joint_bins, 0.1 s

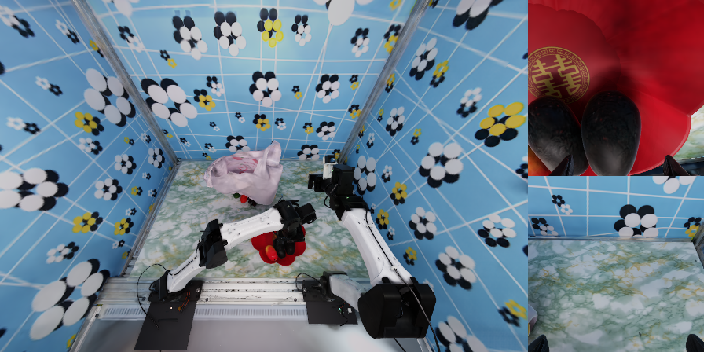R joints 1 71 59 -18 0 -1, 396 -304 254, 86 1 -50, 1 -100 0, 92. L joints -68 139 134 -76 6 -71, 175 -167 86, -6 -17 -98, 6 -98 16, 63. Camera -47 -53 799, 64 0 -77, 0 -100 0

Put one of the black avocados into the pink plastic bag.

128 128 128 128 128 128 255 128 131 127 131 128 127 173
